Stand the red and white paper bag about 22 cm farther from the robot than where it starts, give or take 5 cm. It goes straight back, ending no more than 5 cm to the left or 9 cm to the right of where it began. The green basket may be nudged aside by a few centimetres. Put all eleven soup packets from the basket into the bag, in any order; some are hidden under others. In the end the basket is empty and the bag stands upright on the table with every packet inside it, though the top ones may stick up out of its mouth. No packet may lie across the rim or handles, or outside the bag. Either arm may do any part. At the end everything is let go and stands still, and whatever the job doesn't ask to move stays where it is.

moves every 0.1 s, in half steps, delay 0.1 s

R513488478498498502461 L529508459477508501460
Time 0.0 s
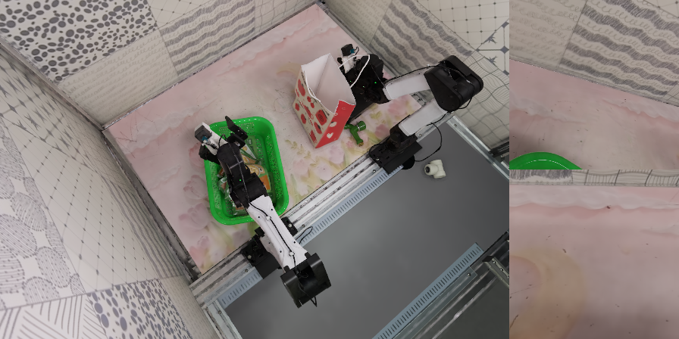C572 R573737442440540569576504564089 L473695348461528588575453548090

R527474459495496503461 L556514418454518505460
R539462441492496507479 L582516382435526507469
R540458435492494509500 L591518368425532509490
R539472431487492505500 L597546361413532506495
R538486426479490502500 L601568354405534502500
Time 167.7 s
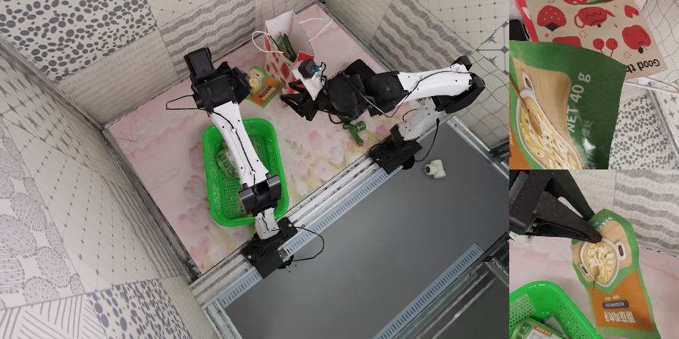C572 R520669367421540547552502586040 L493671380546557568436468570006

R498504498
L498506502
L498508502
L498508502
L498508502
L498508502
L500508502
L500508502
L500508502
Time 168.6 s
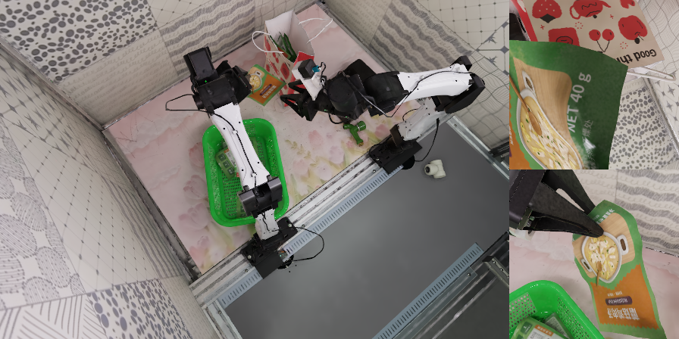C572 R520669367421540546551502586040 L494669380547555569436467569006

L500506502
R503492513491494502500 L513496488503510495495
R509482526482486506500 L526486475510518492495
R514472540476482509500 L538478463515526487495
R523456538470476514500 L549464453522532484495
R510458519477480513500 L541456460521524490495
R494474501485484511500 L531458470518518494495
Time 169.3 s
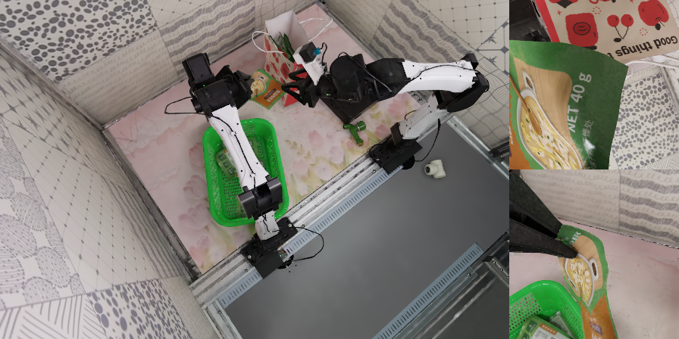C572 R521668376418543538547513587040 L497670377556549566440469574006

R473496494492488507500 L521470480511510496495
R458504497495490505500 L513480486507508497495
R450506506497494505500 L511484488504504499495
R449502510498496508500 L511484488504504499495
R455486509499498512500 L508486490
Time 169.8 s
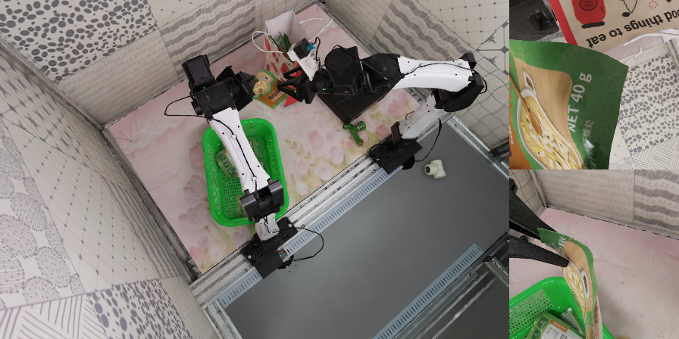C572 R516673376417547531543517589040 L499667375561545566443466575006

R461474508501498515500 L506488491
R472464506501498515500 L503492495
R481462504501498513500
R487464501501498513500
R492466500502498511500
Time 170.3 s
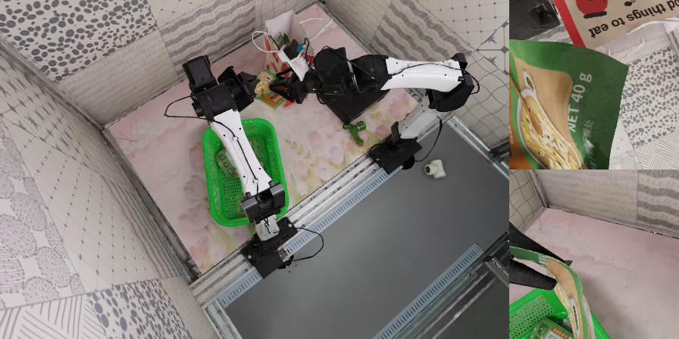C572 R512674378417546530542518589040 L500665373562544566444465575006

R492470500502498511500
R492470500502498511500
R494474501502500509500
R496480501503500507500
R498490502
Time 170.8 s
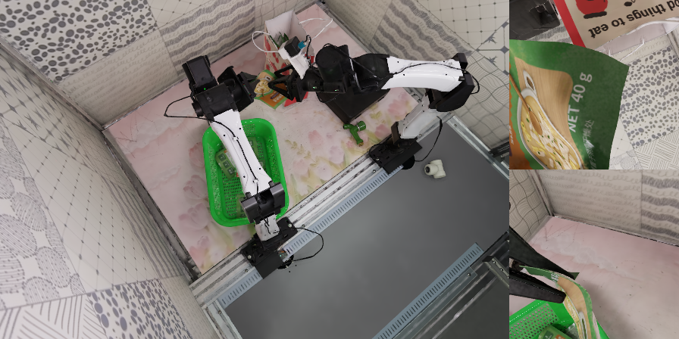C572 R511671377415543530541520589040 L500665373562544566444465575006

hold
hold
hold
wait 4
R500502502500500500461
R500502502500500500461
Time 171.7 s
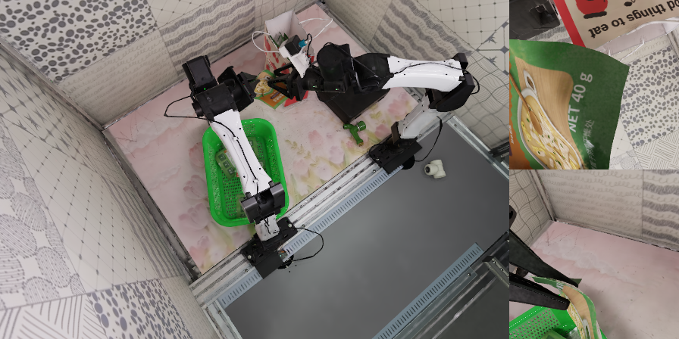C572 R510670377414542530540520589029 L500665373562544566444465575006

R500502500500500498483
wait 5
R502504502
R502504502
R502504502
R502504502
R502504500
R502504500
hold
L473488472498500502527
L447476442495500503527
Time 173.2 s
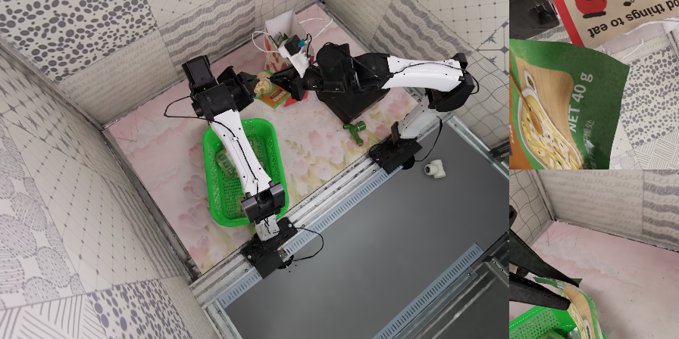C572 R510670377414542530540519590004 L499665373562544566444465575009

R519478547505522497498 L454532437475502511520
R532444591511544496498 L488606440450506514500
R548424633517562495498 L526672446429512518500
R562424652520572492498 L532696447421514524500
R573454659521578486498 L525690432421518534500
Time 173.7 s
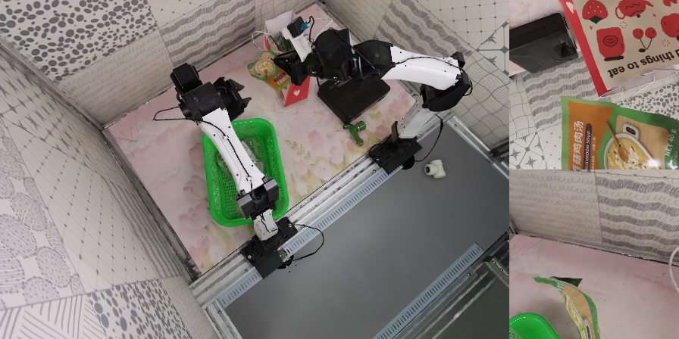C572 R514662392424542549558513580004 L493675366557560556447475581032

R575478659520580482498 L519678418424520541500
R575502657521582480498 L513664399425524545500
R575508657521582480498 L511654382425528547500
R576518653522582482498 L501632369428534550500
R577522649524582485498 L495614360432540551500
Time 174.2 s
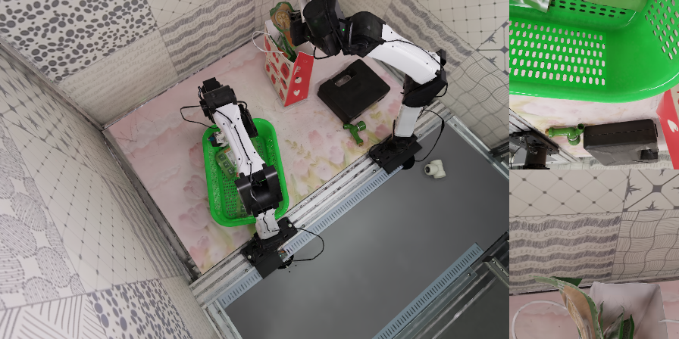C572 R527658425463539584591496542004 L500709355546588512462506592032

R557516596519558490498 L486592354435544554500
R535502546513532497498 L478578352437548554500
R519488506508514502498 L469560356440552553500
R510480492505504505498 L462548359442554553500
R506482491505502507498 L467524397457540540500
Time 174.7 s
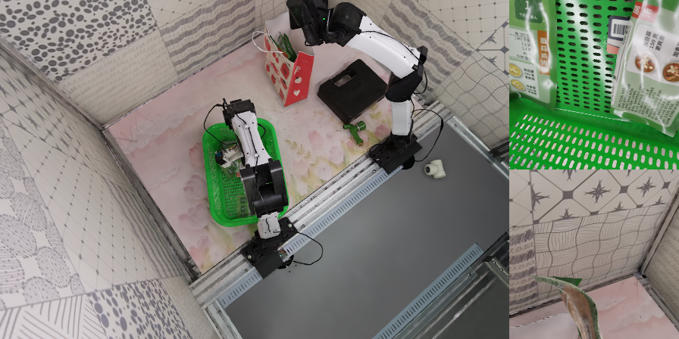C572 R536663442492533594598485513004 L501729332517593467482536592032

R504482489503502507498 L473502435474526527500
R504484491503502507498 L477488464488514516500
R504484493503500507498 L486486468490510510500
R503490497 L492486470491508506500
R504492499 L494488468489506506500
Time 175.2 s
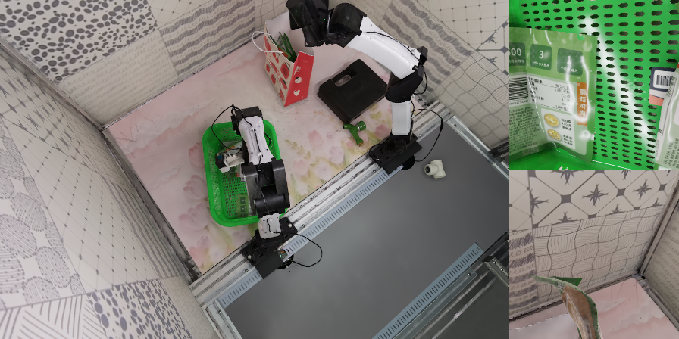C572 R536662441493532594598487512004 L499732326501590457488543590032

R504492499 L498488471489506504500
R502494498 L500490473489504502500
L502494482492502500500
L502496488
L501498494
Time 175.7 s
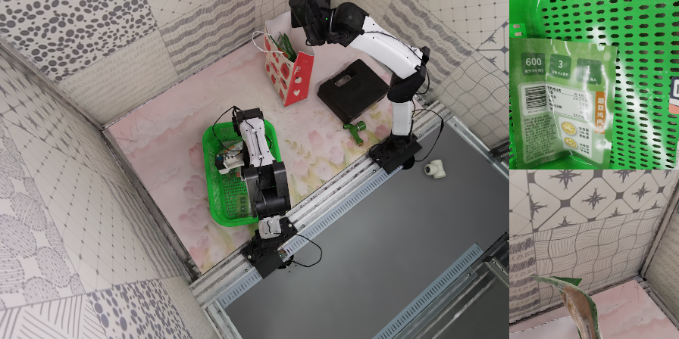C572 R536660441492531595599489512004 L498731323498588453490546588032

hold
hold
hold
hold
L505496524525502497540
L508492547550502496540
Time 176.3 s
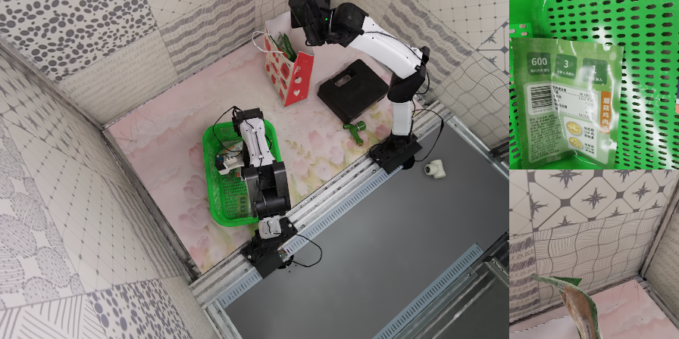C572 R536660441492531595599489512004 L498731322498588453490547588041

L511488572573504495537
L512488590585504495517
L513494601587506494509
L514494607590506492500
L509496592567504494500
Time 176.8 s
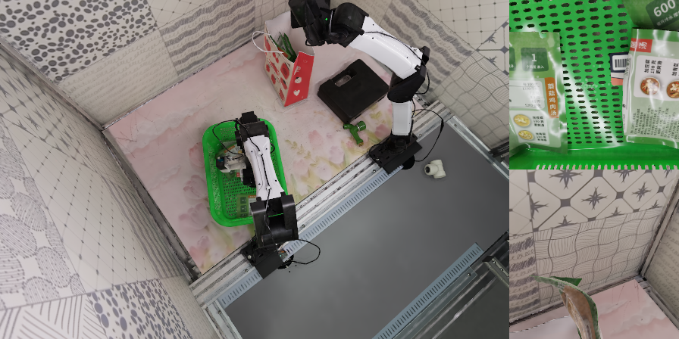C572 R536660441492531595599489512004 L500727327498600490492509599087

L504494577546504495500
L499496561528502496500
L498500547519502498500
L498500536515500497500
L497502532513500499500
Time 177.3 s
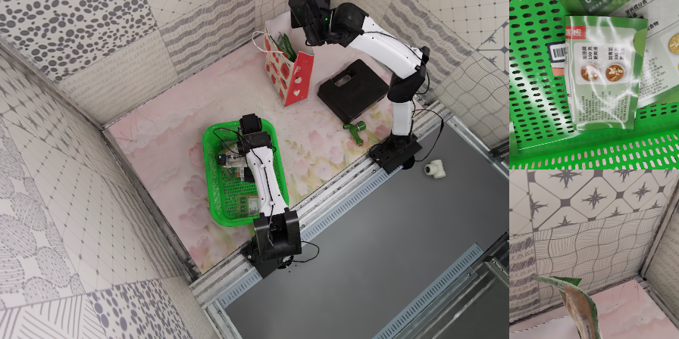C572 R536660441492531595599489512004 L501726333499599510494490599087

L499502526509500498500
L498502518
L500502510
L499498506
hold
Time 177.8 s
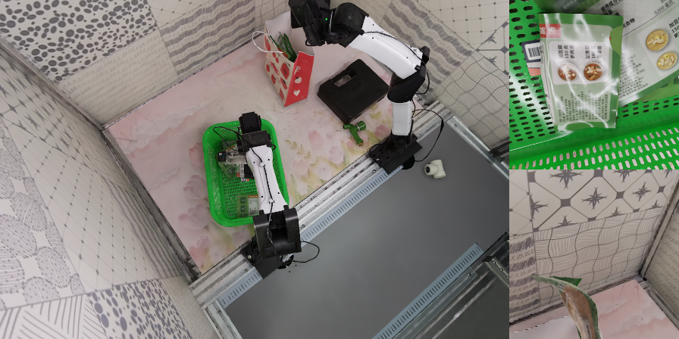C572 R536660441492531595599489512004 L502727337501599515495485599087

hold
hold
R491522494495496495498 L498530500504498509500
R483542486490494492498 L500562498507498516500
R482570490478494487498 L499588494510496522500
R487592495470494486498 L498588502515496528500
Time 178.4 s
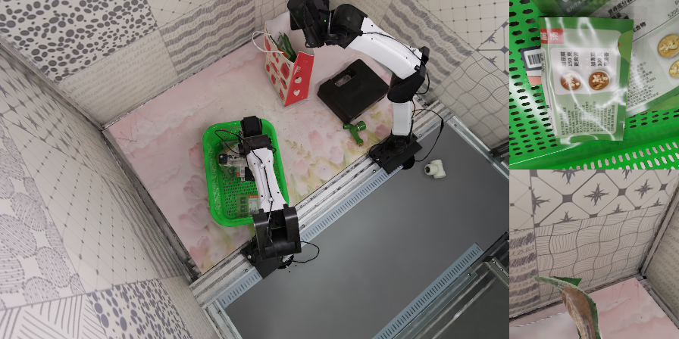C572 R536662440492533594598487513004 L502734335498599513496486599087

R488608508464496484498 L490566518519494526500
R491620514463498482498 L484552529522492523500
R492612519464500484498 L481538533519492516500
R496600520468502487498 L484536529514494511500
R497568514477502493498 L487534524509496508500
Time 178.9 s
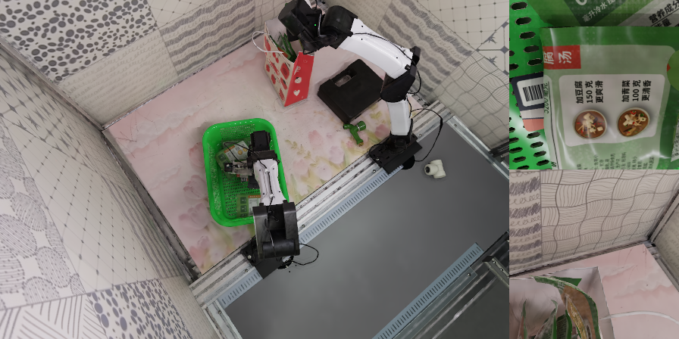C572 R534677440493549587597481518004 L503748334488598518497481598087

R498544508485500495498 L488532518507496508500
R499530506490500498498 L489520512505496505500
R498524508494502499498 L491512506503496505500
R500522508494502499498 L491510504503496505500
R500522508494502499498 L493510505503496505500
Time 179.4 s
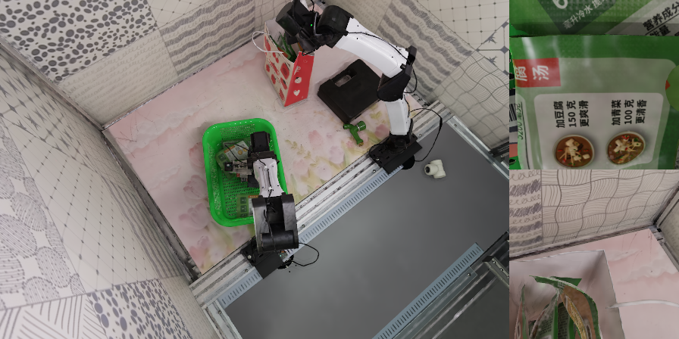C572 R534681440493554584596481520004 L502752336487597520497480598087

R500520508 L493510505503496505500
R499518506 L493510505503496505500
R498516502 L493510505503496505500
R496512499 L493510505503496505500
R498504500 L493510505503496505500
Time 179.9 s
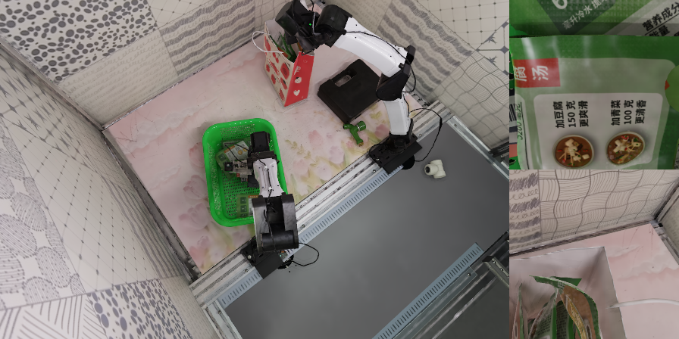C572 R534684441494556583596481520004 L502752337487597520497480598087

L493510503503498505500
R500494500 L493510503
R500494500 L496510501
R500494500 L496510501
R500494500 L496510501
R500496500 L496510501
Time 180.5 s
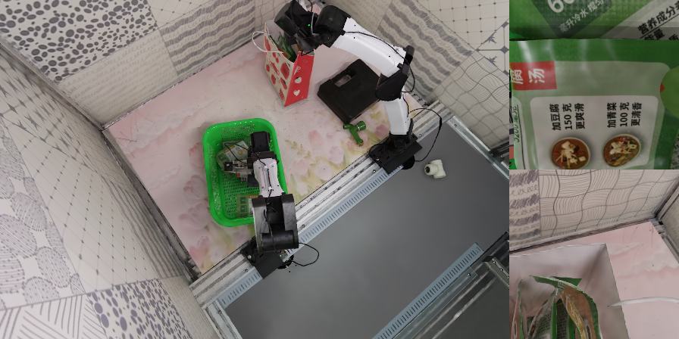C572 R534684441495557582596481520004 L502752337487597520497479598087

L496510501
L496510501
R502498500502500500528 L496512501501498504460
R500498500502500500528 L496512501501498504460
R503476476502500502519 L496508499500498502460
